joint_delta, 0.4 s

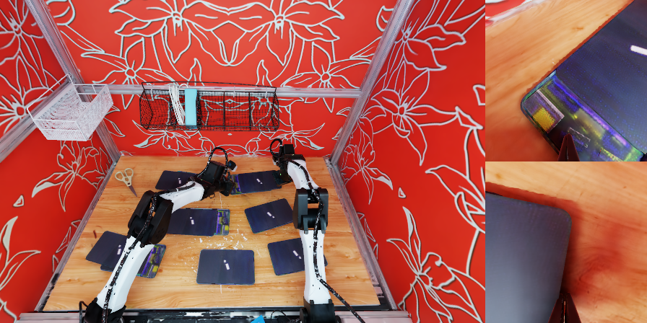R joints 2 148 133 -54 0 -18, 582 -286 15, 36 0 -93, 31 -94 12, 0. L joints -30 146 113 -10 6 5, 559 -38 19, 60 -45 -66, -60 -80 0, 0. Camera -120 -68 860, 70 -2 -71, -1 -100 3

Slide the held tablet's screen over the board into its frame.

R538498504485559521500 L500482510504498499500
